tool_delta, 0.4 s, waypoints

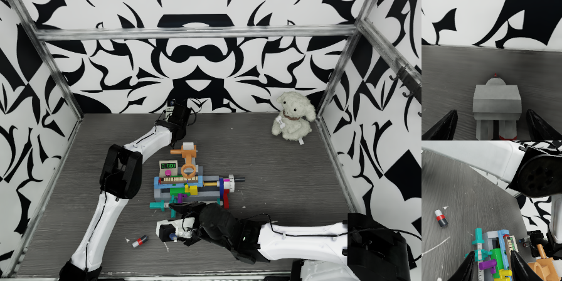R -109 676 293, -82 35 46, 12 -68 73, 41. L -187 804 754, -34 60 73, 94 23 25, 76. Camera 861, 0 77 64, 100 0 0

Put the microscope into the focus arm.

R500500500500500500499 L488504524499498500501
